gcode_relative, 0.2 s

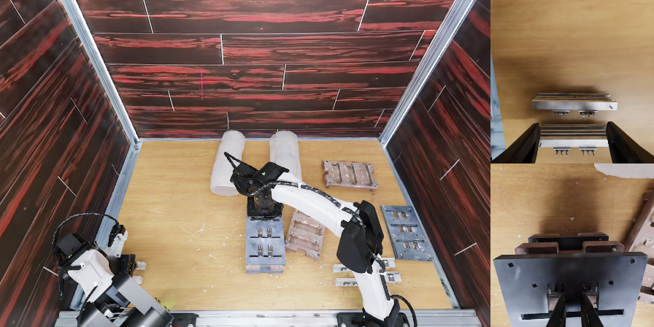R 289 -1 126, 13 -6 -99, -2 -100 5, 12. L 156 440 57, 32 -1 -95, -1 -100 1, 61. Camera -111 57 890, 63 0 -78, 0 -100 -1

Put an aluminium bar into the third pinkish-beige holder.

T1 G91 G1 X-0.1 Y-0.9 Z-0.8 A-0.2 B0.0 C-0.1 S0.0
T2 G91 G1 X-0.2 Y0.1 Z-1.3 A0.0 B0.0 C-0.3 S62.2
